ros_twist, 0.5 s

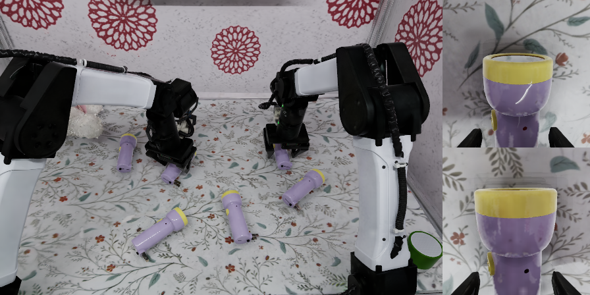R 425 -243 25, 17 -1 -99, -1 -100 1, 64. L 385 47 29, 16 -9 -98, -47 -88 1, 64. Camera -190 -38 574, 76 -5 -65, -5 -100 1

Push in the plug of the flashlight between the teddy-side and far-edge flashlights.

right_twist: {linear: {x: 0.000, y: -0.001, z: 0.000}, angular: {x: 0.00, y: 0.00, z: 0.00}}
right_gripper: {position: 0.064}
left_twist: {linear: {x: -0.001, y: 0.001, z: -0.001}, angular: {x: 0.00, y: 0.00, z: 0.00}}
left_gripper: {position: 0.064}
